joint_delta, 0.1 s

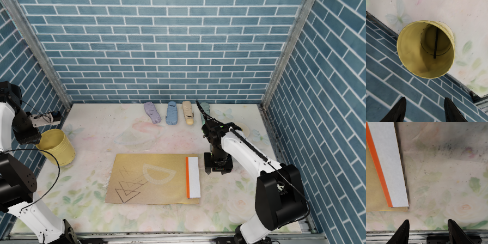R joints 20 88 69 -70 0 21, 246 -215 119, -1 0 -100, -2 -100 0, 50. L joints 24 103 109 -80 -5 82, 341 479 232, 20 21 -96, -80 -53 -28, 50. Camera -140 -72 862, 66 -2 -75, -2 -100 1

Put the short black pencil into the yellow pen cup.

R500500500500500500501 L547435484514580547499
